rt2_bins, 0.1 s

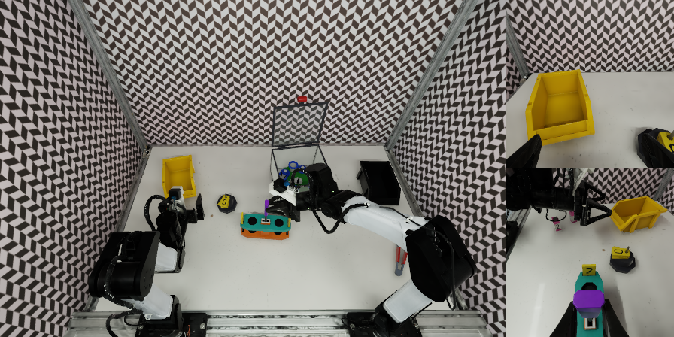R 302 14 185, 9 90 -43, 100 -9 2, 21. L 373 303 129, 99 -1 -16, -1 -100 1, 94. Camera -117 62 886, 63 1 -77, 0 -100 -1

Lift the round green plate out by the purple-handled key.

0 127 127 128 129 130 115 243 128 128 128 128 128 128 0
